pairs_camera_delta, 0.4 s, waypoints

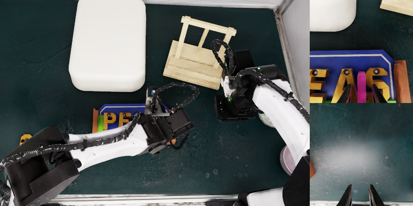R 209 41 817, -7 38 92, 100 -1 8, 26. L -12 52 853, -7 -21 98, 100 1 7, 32. Camera 860, 7 -38 -92

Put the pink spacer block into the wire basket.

R: position x=+0 y=+0 z=+0 rotation rx=-0.2 ry=+0.2 rz=+0.2 grip=-1 | L: rotation rx=+0.4 ry=+0.4 rz=+0.1 grip=-32
